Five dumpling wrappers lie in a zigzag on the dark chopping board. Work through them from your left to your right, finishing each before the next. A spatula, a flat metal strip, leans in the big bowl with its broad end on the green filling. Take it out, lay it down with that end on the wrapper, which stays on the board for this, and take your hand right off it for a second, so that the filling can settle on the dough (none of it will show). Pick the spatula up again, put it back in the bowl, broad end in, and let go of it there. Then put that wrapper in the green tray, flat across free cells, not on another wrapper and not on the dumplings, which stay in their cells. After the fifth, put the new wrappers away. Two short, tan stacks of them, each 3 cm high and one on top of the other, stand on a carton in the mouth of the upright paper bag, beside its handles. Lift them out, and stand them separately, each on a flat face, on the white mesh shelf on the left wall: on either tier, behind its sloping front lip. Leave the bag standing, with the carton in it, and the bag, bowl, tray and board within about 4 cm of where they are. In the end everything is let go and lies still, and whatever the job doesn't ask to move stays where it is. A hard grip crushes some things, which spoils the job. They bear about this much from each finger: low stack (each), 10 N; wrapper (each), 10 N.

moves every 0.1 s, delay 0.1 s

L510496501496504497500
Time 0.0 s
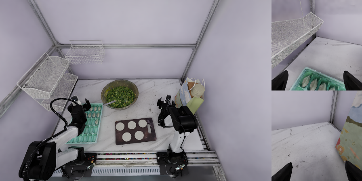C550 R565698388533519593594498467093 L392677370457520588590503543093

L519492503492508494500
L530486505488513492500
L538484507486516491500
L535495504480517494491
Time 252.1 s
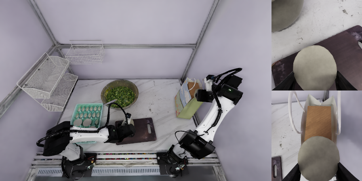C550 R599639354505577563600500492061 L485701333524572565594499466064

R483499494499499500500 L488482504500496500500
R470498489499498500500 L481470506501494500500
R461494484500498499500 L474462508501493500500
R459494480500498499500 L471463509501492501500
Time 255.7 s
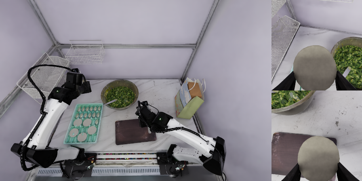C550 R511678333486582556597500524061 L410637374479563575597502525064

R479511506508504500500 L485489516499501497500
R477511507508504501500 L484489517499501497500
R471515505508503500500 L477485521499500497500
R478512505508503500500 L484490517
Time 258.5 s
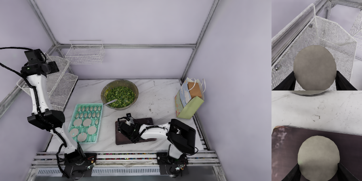C550 R488709333485579560597500525061 L355624401463557573590502545064

R503498502 L497496515506506499500
R502499501 L496499513505506499500
R501499500500500500519 L498500513504506499500
R500500500500500500519 L501500513504506499500
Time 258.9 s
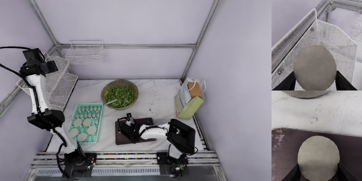C550 R489709333486577562597498524068 L353623401462555574590501545064

R500500499500500500512 L503499513504506499500
L504497512504506499500
L504497512504506499500
L504497511504506499500
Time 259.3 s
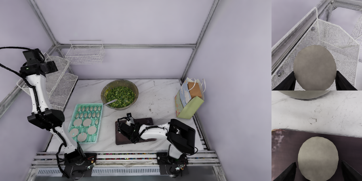C550 R489709334486577562597498524079 L352624402463556574590501544064

L504497509504505499500
L503497506503504499500
L502498504
hold
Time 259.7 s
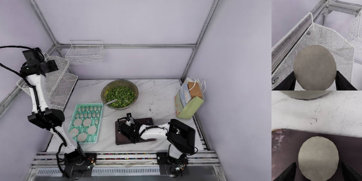C550 R489709333486577562597498524079 L353622404467553578592499540064

hold
hold
hold
L499499498
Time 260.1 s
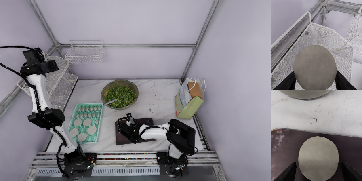C550 R489709333486577562597498524080 L353623405468554578592499539064

L499499498
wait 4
R500492496
R501482492
R504468491
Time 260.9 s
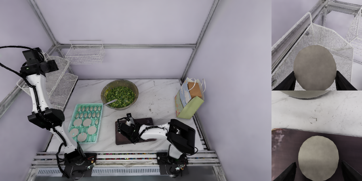C550 R489709332487578562597497524080 L353623405467553578592499539064

R505454494
R505454498
R519463501500503500500 L498506498498499499500
R533473503500503498500 L496512498496499498500
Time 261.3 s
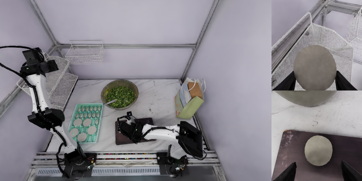C550 R490696330484577562597501525080 L353623405467553578592499539064

R541476506499503497500 L495518497494500497500
R546482509500503497500 L495523498493500496500
R549491509499501496500 L497526500492500496500
R550498508498500495500 L499527502492501496500
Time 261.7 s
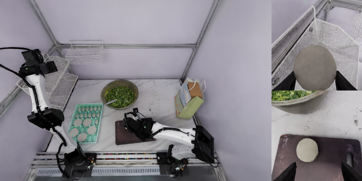C550 R502689333486576564598502520080 L351626403467557575591499541064

R548498508498499496500 L501527503492501496500
R544495508498498497500 L501526502492501496500
R541496507499498497500 L501524502492501496500
R539497507498497497500 L501522501493501497500
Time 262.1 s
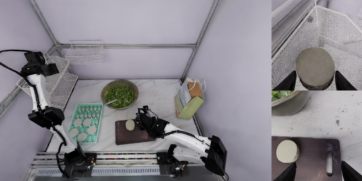C550 R518687336489576564599501516080 L351631404469562572591499541063

R535498505498496497500 L502523500493501496500
R530499504498496497500 L502526499492500496500
R517500501498495498500 L502526499492500496500
R512501501498495498500 L502526499492500496500
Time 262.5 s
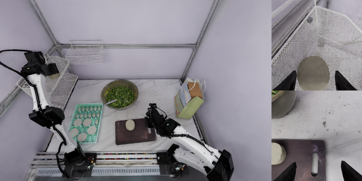C550 R529685338491577564599500514080 L351631404469562572591499540063

R511501501498495498500 L502526499492500496500
R513500502499497499500 L502525500493500496500
R511498502500497500500 L502523500493500496500
R508499501500497500500 L502516500496500497500
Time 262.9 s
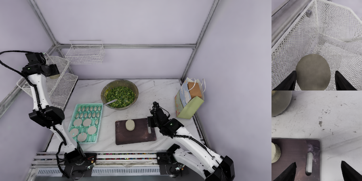C550 R533685339491577563599500515080 L351635404470566569591499541063

R507499502499497500500 L502509500497500498500
R507499502499497499500 L502508500
R508499502 L502507500
R506498502 L501507499
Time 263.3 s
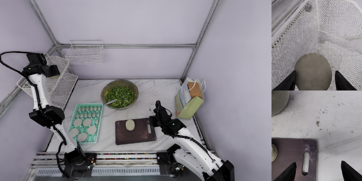C550 R536685339491578562599499516080 L351636404470566569591499541063

R504497501 L501507499498500499514
R501498501 L501507500498500499511
L500507499498500499505
L500508498
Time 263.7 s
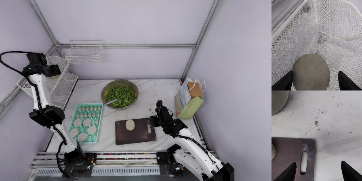C550 R537685339490578562599499517080 L351636405471566570592498540074

L500508498
R500498501 L501507499
L501507498
R500498501 L501507498
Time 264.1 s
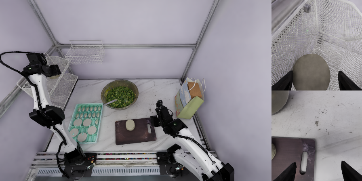C550 R537685339490578562598499518080 L351636405471566570591498540074

R500498501 L501507498
R500498501 L501507498
R500498501 L501507498
L501507498
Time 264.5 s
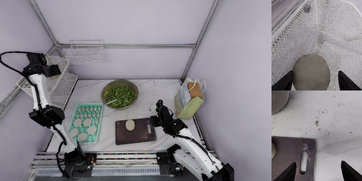C550 R537685339489578562598499518080 L351636405471566570591498540074

L501507498
L501507498
L501507498
L501507498
L501507498
L501507498
L500507498
L501498498500501500500
L501489497502500502500
L502474497507501504500
L503460496512500506500
L516455491512500506500
L529451486511500506500
L534449483510500505500
L543452482508501503500
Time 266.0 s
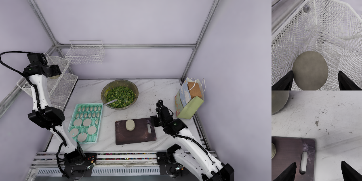C550 R537685339489578562598499518080 L355633402469564570591499541074

L545458480506500502500
L546463477504499501500
L537468480504500501500
L536471479504500501500
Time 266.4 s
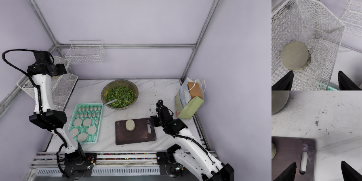C550 R537685339489578562598499518080 L371632399473569567593500537074

L531467476507497502500
L533465471508496502500
L526459477511496502500
L530464477512500501500
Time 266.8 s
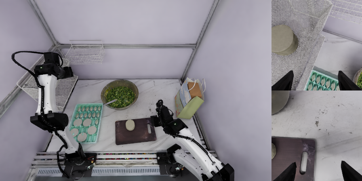C550 R537685339489578562598499518080 L378633394470572562592504540074

L539474477510504499500
L548483474509507498500
L547484477507509496500
L553494476504511493507
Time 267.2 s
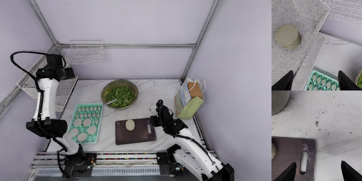C550 R537685339489578562598499518080 L388633387471571564593505536074

L538492481507507496507
L532490479510505498500
L524476485514504499500
L523469489518503499500
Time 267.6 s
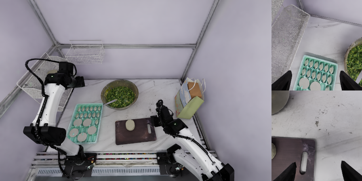C550 R537685339489578562598499518080 L400644379480579558596505526080

L523471491519503499500
L529480487516503499500
L522474493516502499500
L520473494517501499500
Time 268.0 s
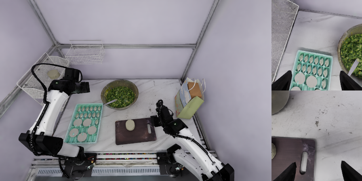C550 R537685339489578562598499518080 L410648373485579559598504518080

L521476493517501499500
L526482487516502499500
L520476493517501498500
L519476495517500497500
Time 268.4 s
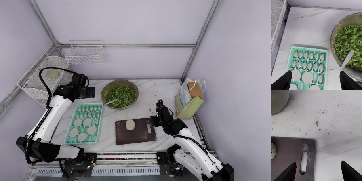C550 R537685339489578562598499518080 L417652368488580559599505513080

L521478495516500497500
L528484490515502497500
L521479495515500496500
L519479495515499495500
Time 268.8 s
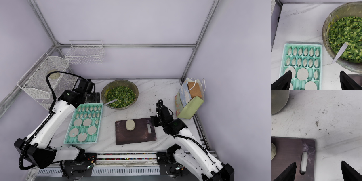C550 R537685339489578562598499518080 L427658361492580559600506505080

L522480495516500495500
L528486490514501495500
L522482495514500494500
L521481497514499493500
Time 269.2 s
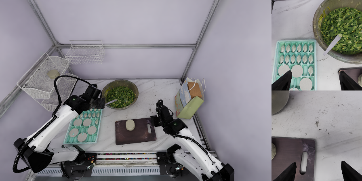C550 R537685339489578562598499518080 L435663356495580559600507499080

L523484496514500493500
L530488491513501493500
L523483496513500493500
L523483498513499492500
